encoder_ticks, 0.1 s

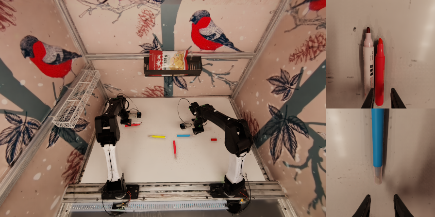R joints 21 115 88 -62 0 -71, 355 -167 54, 1 0 -100, 100 4 1, 34. L joints 5 129 107 -67 11 88, 438 315 40, 1 -17 -99, -99 -13 1, 23. Camera -118 64 881, 64 0 -77, -1 -100 0
2290,3356,3055,1340,2050,1243,34,2110,3520,3263,1290,2168,3047,23

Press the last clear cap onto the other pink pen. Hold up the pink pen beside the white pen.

2213,3352,3084,1302,2049,1122,34,2110,3520,3263,1290,2168,3047,23
